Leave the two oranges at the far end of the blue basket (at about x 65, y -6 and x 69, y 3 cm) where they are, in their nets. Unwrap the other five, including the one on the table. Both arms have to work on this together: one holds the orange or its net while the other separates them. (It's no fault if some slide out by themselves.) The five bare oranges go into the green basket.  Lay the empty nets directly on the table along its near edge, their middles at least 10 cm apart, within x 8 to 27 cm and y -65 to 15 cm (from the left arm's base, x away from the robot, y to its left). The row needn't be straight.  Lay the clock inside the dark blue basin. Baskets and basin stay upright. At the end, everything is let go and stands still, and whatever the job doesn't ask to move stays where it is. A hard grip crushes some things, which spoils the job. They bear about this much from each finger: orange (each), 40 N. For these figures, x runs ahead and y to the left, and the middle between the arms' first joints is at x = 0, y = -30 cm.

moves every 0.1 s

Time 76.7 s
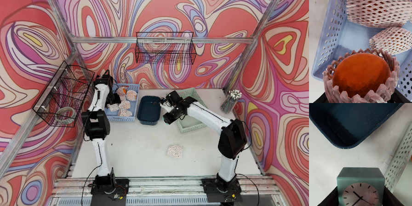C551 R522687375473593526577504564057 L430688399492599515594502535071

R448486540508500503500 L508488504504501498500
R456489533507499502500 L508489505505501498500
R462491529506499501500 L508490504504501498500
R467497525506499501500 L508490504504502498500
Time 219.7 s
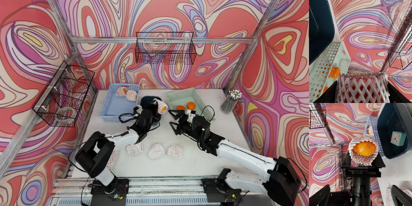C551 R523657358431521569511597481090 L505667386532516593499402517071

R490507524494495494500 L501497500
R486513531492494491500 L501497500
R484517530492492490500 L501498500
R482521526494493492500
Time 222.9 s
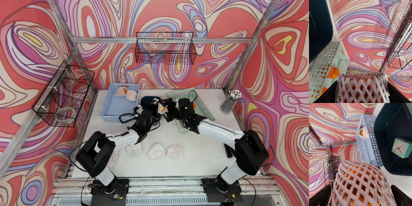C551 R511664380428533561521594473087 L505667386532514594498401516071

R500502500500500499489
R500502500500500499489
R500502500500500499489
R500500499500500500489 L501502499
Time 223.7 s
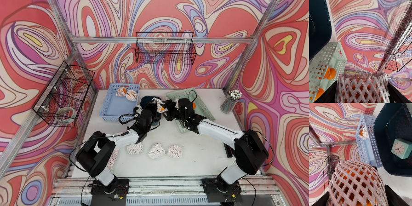C551 R511665380428533561522594475067 L504666387530513595493402516071

R500500499499501501495 L503503498500502505490
R500501499498501501495 L503503498500502506490
R500501498498501501495 L503503498500502506490
R500501499498501501505 L503503498500502506490
L503503498500502506490
L503503498500502506490
L503503498500502506490
L503502498500502506490
L503502498500502506490
L503502498500502506490
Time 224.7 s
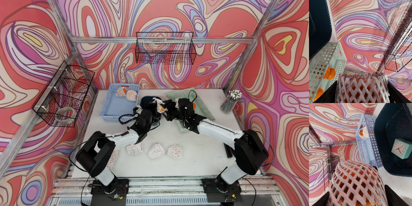C551 R511664380428533561522594474067 L504666387530513595492402516071

L503503498500502506490
L503502498500502506490
L503502498500502506490
L503503498500502506490
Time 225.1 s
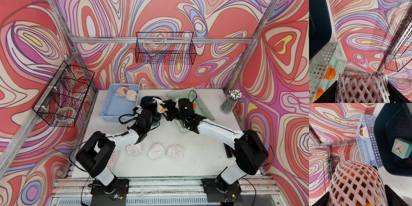C551 R511665380428533561521594474067 L504666387530513595492402516071

L503502498500502505490
L503503498500502505490
L503503498500502505490
L503503498500502505490
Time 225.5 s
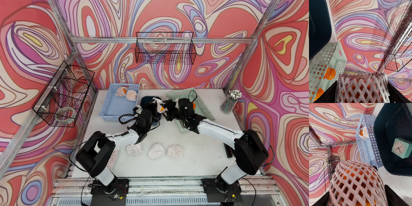C551 R511665380428533561521594473067 L504666387530513595493402516071

L503503498500502505490
L503503498500502505490
L503503498500502505490
L503503498500502505490
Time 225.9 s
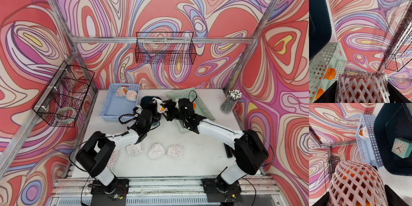C551 R511665380428533561520594473067 L504666387530513595493401516071

L503503498500502505490
L503503498500502504490
L503503498500502504490
L503503498500502504490
L503503498500502504490
R501501499501500499525 L503503498500502504490
R501501499501500499525 L502503498500502504490
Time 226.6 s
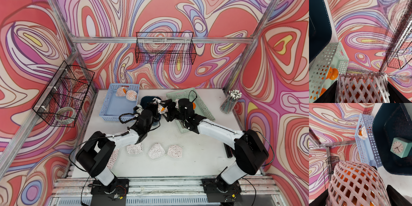C551 R512665380429535561521593471083 L505667386531514594501401515071

R500498500502500499515 L500502500
R498496499 L498496502499498493490
R497494499503498501500 L496495503498497490490
R497494499503498501500 L496495503498497490490
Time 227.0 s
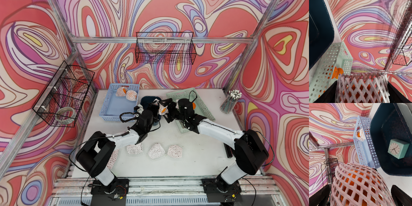C551 R512666381430536562522593470091 L506668386532516593507401515071

R497493499503498501500 L496495503498497490490
R497493499503498501500 L496495503498497490490
R497493500503498503500 L496494503500497488490
R497493500504497504500 L496494503501497486490
R497493501504497508500 L496494503504498481490
R496493502504497512500 L497494504507498476490
R495492502505497514500 L497493504508499473490
R494489504505496515500 L496490505508499471490
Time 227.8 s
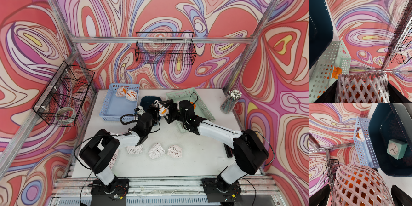C551 R513669381429534562517593469091 L507670385534510593502400510071

R491485503506495514500 L495486504507498473490
R490483502506495513500 L495483504506499474490
R491484500506495510500 L494483504504499477490
R493487499505495508500 L493486503503499480490
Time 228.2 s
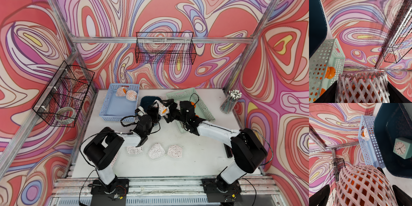C551 R513667382427527562511595471091 L507669386535502593494400504071

R494491499504496506500 L492489503501498482490
R495494499503496505500 L492492503500498483490
R495496499503497504500 L492493504499498483490
R495496499503497503500 L492493504499498483490
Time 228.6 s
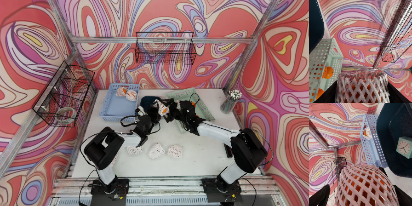C551 R512666382426525562509596472091 L508668386536500593492400503071

R496497499503497503500 L492494504499498484490
R496497499503497503500 L492494504499498484490
R496497499503497503500 L492494504499498484490
R495497499503497503500 L492494504499498484490
R496497499503497503500 L492494504499498484490
R496498499502497503500 L492494503499498485490
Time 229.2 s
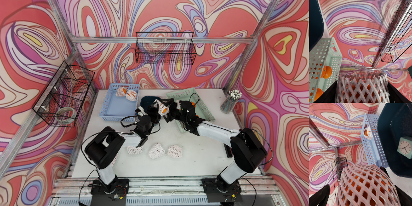C551 R512665382425524562508596473091 L508668386536499593489401503071

R496498498502497502500 L494493502499498487490
R497499498502497502500 L494493502499499489490
R497500499501497502500 L495494502499499490490
R497500499501498502500 L495494502499499490490
